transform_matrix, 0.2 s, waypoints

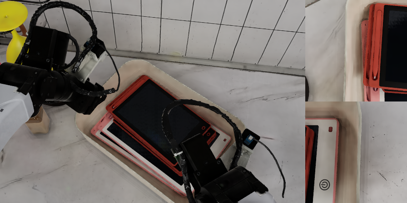R 402 -105 75, 49 -24 -83, -49 -87 -4, 2. L 543 210 125, 49 -28 -83, -49 -87 1, 61. Camera 160 24 766, 50 6 -86, 13 -99 1
right matrix: 0.716 -0.493 0.494 0.402 -0.431 -0.869 -0.242 -0.105 0.549 -0.040 -0.835 0.075; gripper: 0.002
left matrix: 0.723 -0.486 0.490 0.543 -0.397 -0.874 -0.280 0.210 0.564 0.008 -0.825 0.125; gripper: 0.061

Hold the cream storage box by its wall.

right matrix: 0.750 -0.480 0.455 0.393 -0.405 -0.877 -0.257 -0.109 0.522 0.008 -0.853 0.069; gripper: 0.000
left matrix: 0.724 -0.485 0.491 0.543 -0.396 -0.875 -0.280 0.210 0.565 0.008 -0.825 0.125; gripper: 0.060
